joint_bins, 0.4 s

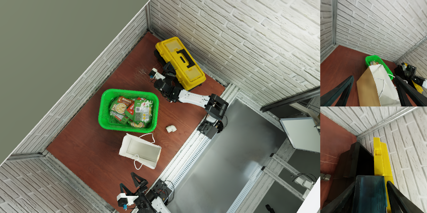R joints 13 93 59 0 61 -36, 422 -365 202, 57 -77 -27, -16 -43 89, 62. L joints -5 29 66 -48 9 -27, 185 258 393, 95 -23 -21, -11 -87 47, 88. Camera 171 26 1443, 11 -14 -98, -78 -62 0

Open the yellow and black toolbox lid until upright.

128 127 128 128 129 128 167 128 128 128 128 128 128 255
